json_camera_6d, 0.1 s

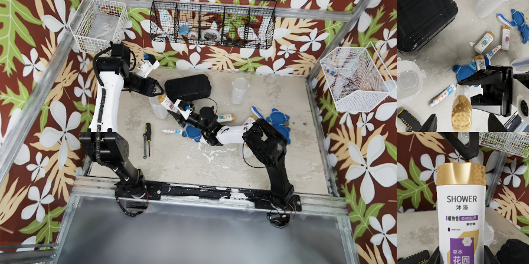R -117 -107 909, -86 -46 20, 50 -84 23, 39. L -163 -166 828, 58 11 81, 76 29 -58, 48. Camera 944, 2 -47 -88
{"right": {"position": [-0.117, -0.107, 0.909], "rotation": [-0.059, -0.295, -0.954, 0.501, -0.835, 0.227], "gripper": 0.039}, "left": {"position": [-0.163, -0.166, 0.828], "rotation": [0.304, -0.949, -0.085, 0.757, 0.295, -0.583], "gripper": 0.048}}

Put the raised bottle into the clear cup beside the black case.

{"right": {"position": [-0.117, -0.107, 0.909], "rotation": [-0.059, -0.295, -0.954, 0.501, -0.835, 0.227], "gripper": 0.034}, "left": {"position": [-0.154, -0.155, 0.848], "rotation": [0.308, -0.946, -0.098, 0.757, 0.306, -0.577], "gripper": 0.048}}
